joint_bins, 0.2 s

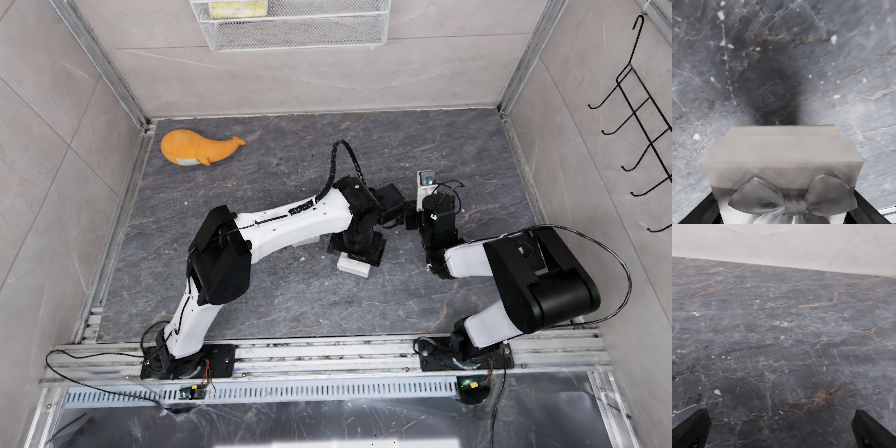R joints 16 87 18 43 14 2, 367 -245 74, 91 1 -41, 4 -100 7, 95. L joints -61 127 109 -72 0 -41, 211 -76 71, 1 -2 -100, -33 -94 1, 73. Camera -122 -36 829, 49 1 -87, -3 -100 -2

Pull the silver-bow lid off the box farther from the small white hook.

149 132 141 123 123 128 255 150 86 73 151 144 152 188
